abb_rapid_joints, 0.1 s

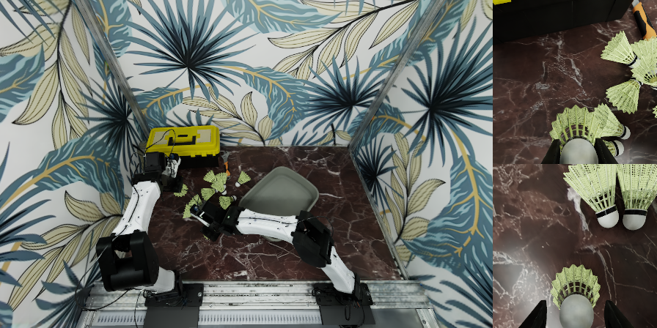R joints 66 129 102 -33 4 5, 231 202 67, 25 45 -86, 87 -49 0, 49. L joints 8 86 69 -42 9 14, 379 337 167, 52 -8 -85, -14 -99 0, 27. Camera -88 63 897, 62 -2 -79, -1 -100 2
T_ROB_R: MoveAbsJ [66.2,129.0,102.1,-32.6,4.3,4.7], vmax, fine, tool0;
T_ROB_R: g_MoveTo 49.1;
T_ROB_L: MoveAbsJ [8.5,86.0,69.4,-42.1,8.8,14.3], vmax, fine, tool0;
T_ROB_L: g_MoveTo 26.8;

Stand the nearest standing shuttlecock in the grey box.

T_ROB_R: MoveAbsJ [66.1,129.5,102.5,-31.8,4.3,4.8], vmax, fine, tool0;
T_ROB_R: g_MoveTo 50.2;
T_ROB_L: g_MoveTo 16.4;
